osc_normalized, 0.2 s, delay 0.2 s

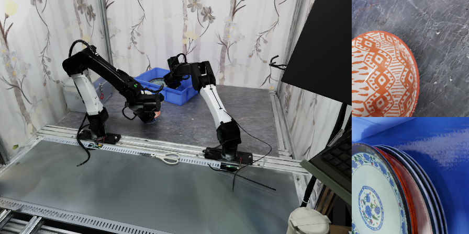R 536 101 58, 57 44 -69, -28 -69 -67, 26. L 123 87 78, 68 -9 -73, -50 -78 -37, 32. Camera -883 -285 732, 83 20 -52, 23 -97 0

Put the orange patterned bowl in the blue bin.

[-0.162, -0.282, 0.201, 0.013, -0.008, -0.004, 0.45, 0.075, -0.001, -0.076, 0.008, 0.001, -0.002, 0.32]
